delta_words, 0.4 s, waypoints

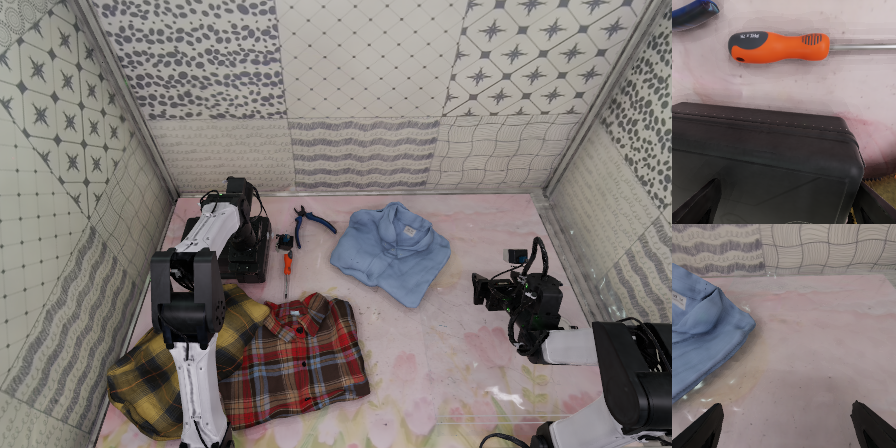R 370 809 502, -9 43 90, 100 6 7, 94. L -227 821 580, -1 98 21, 0 21 -98, 93. Camera 893, -1 77 64, 100 1 0

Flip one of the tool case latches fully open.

R right 0 L right 1 down 29 near 12 tipnear 4 open 1
